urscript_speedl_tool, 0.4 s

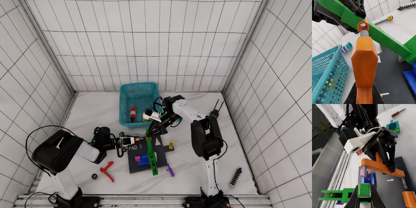R -36 718 409, -79 44 -43, -19 49 85, 14. L -102 794 419, 92 23 31, 18 47 -87, 16. Camera 886, 0 76 65, 100 0 0

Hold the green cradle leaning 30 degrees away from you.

speedl(in_tool([-0.002, 0.002, 0.000, -0.01, -0.02, -0.01]), a=5) # right
rq_move(255) # right
speedl(in_tool([0.002, -0.002, 0.011, 0.00, 0.00, -0.01]), a=5) # left
rq_move(255) # left
